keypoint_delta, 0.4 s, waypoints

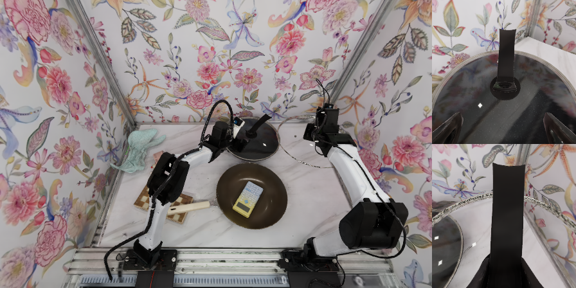R 414 607 559, 34 60 73, 92 -5 -39, 33. L 115 725 643, 69 37 62, 67 -1 -74, 94. Camera 885, -1 77 63, 100 1 0

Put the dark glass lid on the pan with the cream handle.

R500500500531498487469501514 L557527558507494487510494501
